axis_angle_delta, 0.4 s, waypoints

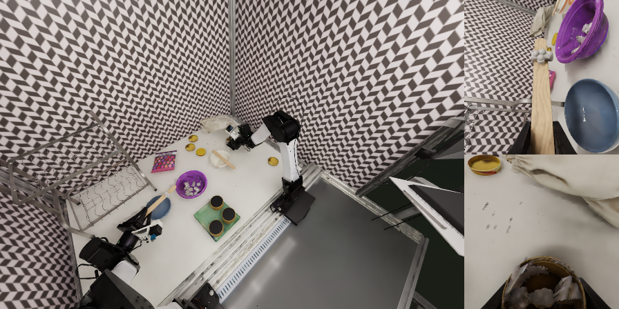R 488 -368 28, 80 3 -59, 12 -98 12, 64. L 368 230 138, 58 -80 -18, -37 -6 -93, 19. Camera -33 141 765, 45 -45 -77, -71 -71 0

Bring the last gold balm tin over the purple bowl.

right position: -5.5 0.1 0.7; rotation: -0.29 0.85 0.44 35.3; gripper: 2.4
left position: 0.0 0.0 0.0; rotation: 0.37 0.87 -0.32 0.1; gripper: 0.0
